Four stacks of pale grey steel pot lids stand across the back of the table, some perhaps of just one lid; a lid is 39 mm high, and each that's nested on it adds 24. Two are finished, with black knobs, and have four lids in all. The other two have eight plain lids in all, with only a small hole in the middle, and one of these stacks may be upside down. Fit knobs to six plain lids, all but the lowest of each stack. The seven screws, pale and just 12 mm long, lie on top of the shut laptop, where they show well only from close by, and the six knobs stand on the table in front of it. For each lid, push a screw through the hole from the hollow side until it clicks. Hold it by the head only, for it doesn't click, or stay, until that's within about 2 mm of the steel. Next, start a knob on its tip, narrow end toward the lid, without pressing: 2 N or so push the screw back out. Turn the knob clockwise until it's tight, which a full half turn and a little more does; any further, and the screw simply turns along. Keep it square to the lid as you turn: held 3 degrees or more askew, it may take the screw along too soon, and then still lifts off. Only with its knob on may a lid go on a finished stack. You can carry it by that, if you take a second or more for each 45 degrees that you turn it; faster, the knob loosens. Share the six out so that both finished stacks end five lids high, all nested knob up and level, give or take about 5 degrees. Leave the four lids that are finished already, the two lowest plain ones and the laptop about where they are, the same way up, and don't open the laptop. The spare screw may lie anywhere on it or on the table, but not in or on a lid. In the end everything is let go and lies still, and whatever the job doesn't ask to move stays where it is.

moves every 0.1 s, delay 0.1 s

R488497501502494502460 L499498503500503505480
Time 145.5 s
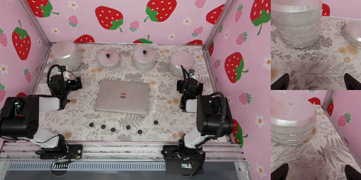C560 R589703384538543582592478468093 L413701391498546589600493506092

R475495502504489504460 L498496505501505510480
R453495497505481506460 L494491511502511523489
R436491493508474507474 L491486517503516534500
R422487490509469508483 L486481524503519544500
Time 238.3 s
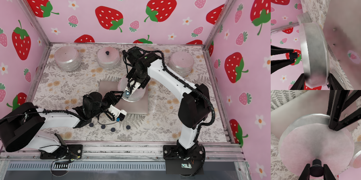C560 R503683365477596516418472550023 L488692355569533564459591497041

R500503502
R500503502499501499490
hold
R500500501500500500504
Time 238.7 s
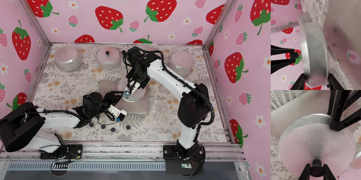C560 R503684365478596515418473550023 L488692355569533564459591497041

L500498500
R500499501500500500490 L500498500
hold
R500499501500500500504 L500498500
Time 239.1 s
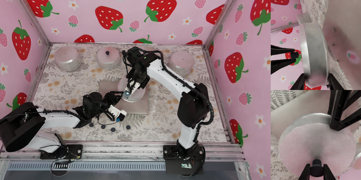C560 R502684366478596515418473550023 L488692355569533564459591497041

hold
R500499499500500500490
hold
R500499499500500500504
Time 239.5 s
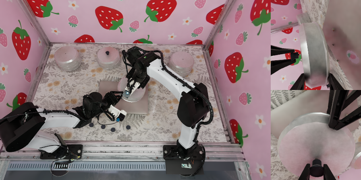C560 R502684366478596515418473550023 L488692355569533564459591497041

hold
R500499500500500500490
hold
R500499500500500500504
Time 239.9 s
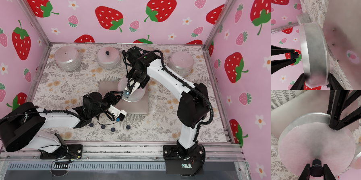C560 R502684366478596515418473550023 L488692355569533564459591497041

hold
R500500500500500500490
hold
R500500500500500500504
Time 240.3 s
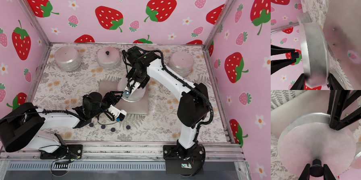C560 R502684366478596515418473550023 L488692355569533564459591497041

hold
R500500500500500500490
hold
R500500500500500500504
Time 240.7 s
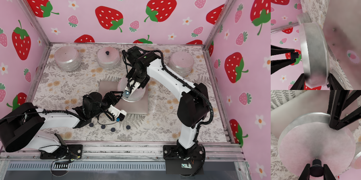C560 R502684366478596515418473550023 L488692355569533564459591497041

hold
R500500500500500500490
R499501500
R500501500500500500504
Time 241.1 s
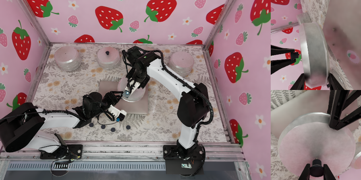C560 R502684366478596515418473550023 L488692355569533564459591497041

R500501500
R500501499500500500490
hold
R500501499500500500504
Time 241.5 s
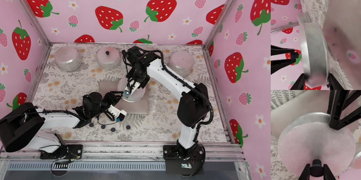C560 R502684366478596515418473550023 L488692355569533564459591497041

hold
R500501499500500500490
R499501499
R499501499500500500504
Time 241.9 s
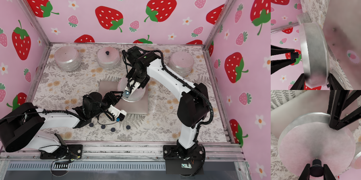C560 R502684366478596515418473550023 L488692355569533564459591497041

hold
R500501500500500500490
hold
R500501500500500500504
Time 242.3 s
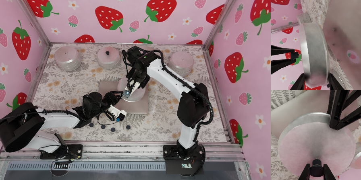C560 R502684366478596515418473550023 L488692355569533564459591497041

hold
R500500500500500500490
hold
R500499500500500500504
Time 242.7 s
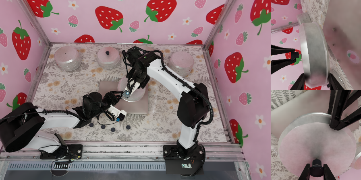C560 R503684366478596515418473550023 L488692355569533564459591497041

hold
R500499500500500500490
hold
R499500500500500500504
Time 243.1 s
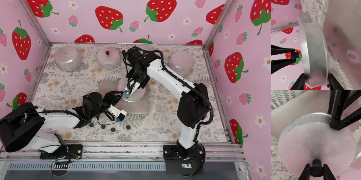C560 R503684366478596515418473550023 L488692355569533564459591497041

R499501500
R499502501499502500490
R499503501498503500490
R499503501496513502504
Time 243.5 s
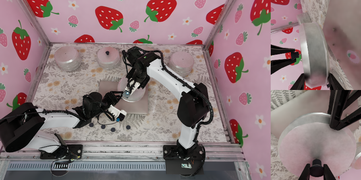C560 R503684366478596515418473551023 L488692355569533564459591497041

R499504501494522503500
R498504501492531505490
R498504501491536506490
R498504502488547507504
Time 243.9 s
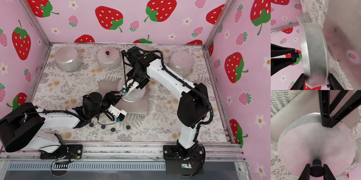C560 R502684366478596515430474567023 L488692355569533564459591497041

R499504501486556509500
R499504501484565510490
R499504502482570511490
R499504502482574512504
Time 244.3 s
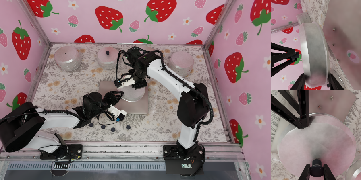C560 R502684366478596515476479595023 L488692355569533564459591497041

R499504502481575512500
R499504502481576512490
R499504502481577512490
R499504502481577512504
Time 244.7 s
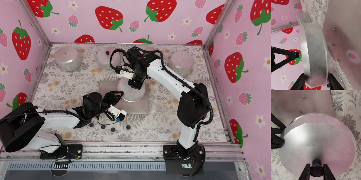C560 R502684366477596515546497589023 L488692355569533564459591497041

R499504502481577512500
R499504502481577512490
R499504502481578512490
R499504502481578512504
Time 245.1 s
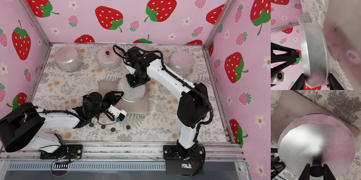C560 R502684366477596516593516534023 L488692355569533564459591497041

R500504502481578511500
R500504502481577511490
R500504502481577511490
R500504502482577511504
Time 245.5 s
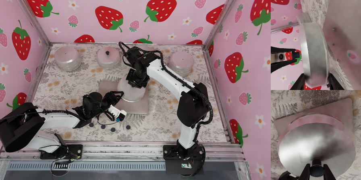C560 R503685366478596516588527460023 L488692355569533564459591497041

R500503502482577511500
R500503502484567510490
R500503501486557508490
R500502501491538505504
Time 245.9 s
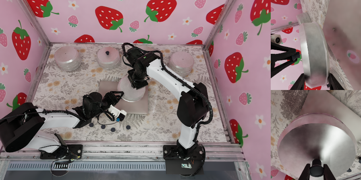C560 R503685366478596516538523411023 L488692355569533564459591497041

R501500501494523503500
R501499501497512501490
R501497501498506500490
R501497500499503499504
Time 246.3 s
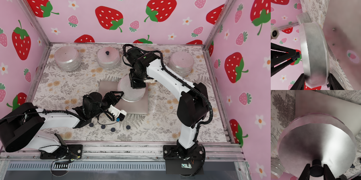C560 R503685366478596516514519403023 L488692355569533564459591497041

R501497501
R500498501500501499490
R500498502
R500498502500501500504
